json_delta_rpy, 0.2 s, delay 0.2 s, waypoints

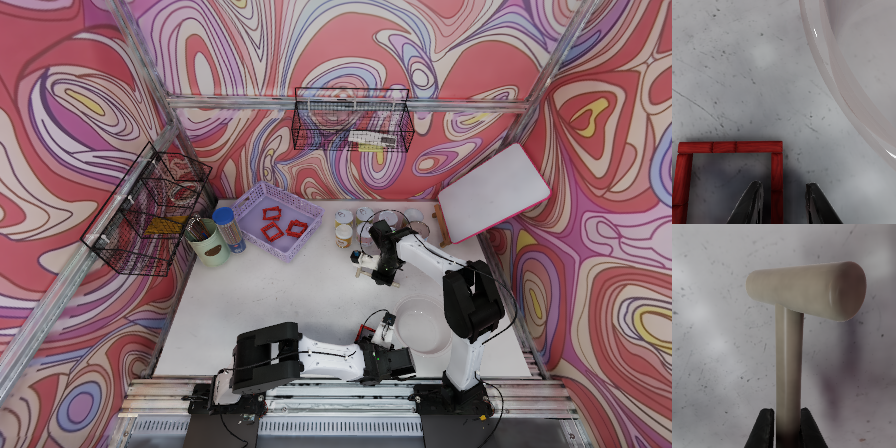R 335 -135 62, 5 9 -99, 92 -40 1, 12. L 144 -119 24, 57 -25 -78, -41 -91 -1, 28. Camera -101 17 896, 63 0 -78, 0 -100 1

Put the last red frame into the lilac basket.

{"right": {"position": {"x": 1.5, "y": -0.8, "z": 1.1}, "rotation": {"roll": -0.4, "pitch": -0.8, "yaw": 0.1}, "grip": 0.00}, "left": {"position": {"x": -0.2, "y": 3.8, "z": -7.7}, "rotation": {"roll": 0.5, "pitch": 0.8, "yaw": 0.0}}}
